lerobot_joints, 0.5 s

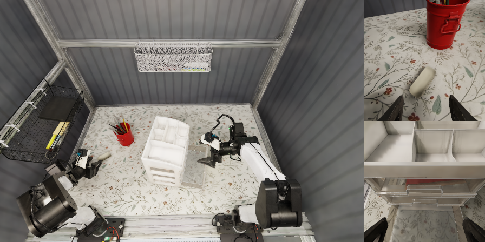R joints 1 79 54 -43 -61 -65, 269 -148 186, 15 89 -44, 99 -17 -2, 96. L joints 43 81 24 8 51 44, 294 398 67, 82 -30 -49, -36 -93 -3, 61. Camera -118 -56 886, 63 -1 -77, -2 -100 -1
{"right_j1.pos": 0.8, "right_j2.pos": 78.7, "right_j3.pos": 53.9, "right_j4.pos": -43.1, "right_j5.pos": -61.3, "right_j6.pos": -64.9, "right_grip.pos": 99, "left_j1.pos": 42.8, "left_j2.pos": 80.6, "left_j3.pos": 23.9, "left_j4.pos": 7.5, "left_j5.pos": 51.1, "left_j6.pos": 44.5, "left_grip.pos": 63}

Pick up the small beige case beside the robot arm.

{"right_j1.pos": 0.9, "right_j2.pos": 78.7, "right_j3.pos": 53.9, "right_j4.pos": -43.1, "right_j5.pos": -61.3, "right_j6.pos": -64.9, "right_grip.pos": 100, "left_j1.pos": 45.3, "left_j2.pos": 84.1, "left_j3.pos": 26.4, "left_j4.pos": 4.3, "left_j5.pos": 53.9, "left_j6.pos": 46.4, "left_grip.pos": 64}
